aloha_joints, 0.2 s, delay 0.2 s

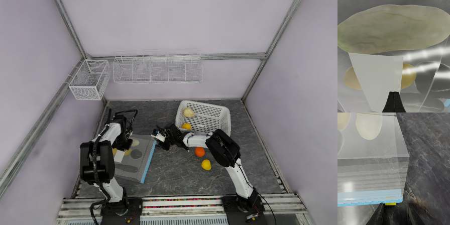R joints 45 131 83 1 -19 -19, 355 135 13, 23 70 -68, 95 -31 0, 35. L joints 4 98 65 -59 -4 18, 285 333 65, -4 7 -100, -25 -97 -6, 0. Camera -116 78 886, 64 -2 -77, -2 -100 0
[0.062, 1.704, 1.142, -1.036, -0.069, 0.308, 0.00, 0.789, 2.289, 1.456, 0.014, -0.334, -0.330, 0.37]

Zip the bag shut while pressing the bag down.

[0.068, 1.664, 1.324, -1.351, -0.049, 0.324, 0.00, 0.824, 2.096, 1.406, -0.119, -0.335, -0.312, 0.44]
